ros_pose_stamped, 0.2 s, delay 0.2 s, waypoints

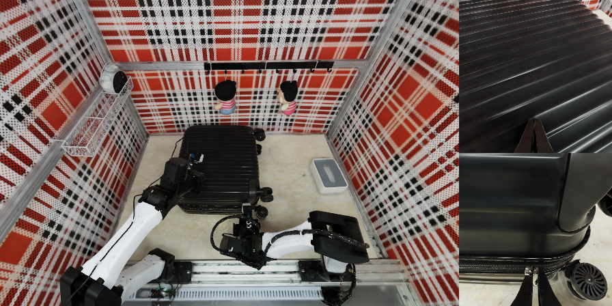R 200 -4 103, 95 1 -30, 1 -100 0, 8. L 299 170 230, 70 -36 -61, -43 -90 5, 0. Camera -121 55 878, 64 0 -77, -1 -100 -1
right_pose: {position: {x: 0.1999, y: -0.0042, z: 0.1026}, orientation: {x: -0.807, y: -0.004, z: -0.591, w: 0.002}}
right_gripper: {position: 0.0080}
left_pose: {position: {x: 0.2994, y: 0.1695, z: 0.2303}, orientation: {x: 0.878, y: -0.187, z: 0.424, w: 0.117}}
left_gripper: {position: 0.0000}

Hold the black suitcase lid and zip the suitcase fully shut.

right_pose: {position: {x: 0.2037, y: -0.0209, z: 0.1059}, orientation: {x: -0.790, y: -0.023, z: -0.612, w: 0.021}}
right_gripper: {position: 0.0000}
left_pose: {position: {x: 0.2903, y: 0.1860, z: 0.2058}, orientation: {x: 0.938, y: -0.183, z: 0.290, w: 0.056}}
left_gripper: {position: 0.0006}
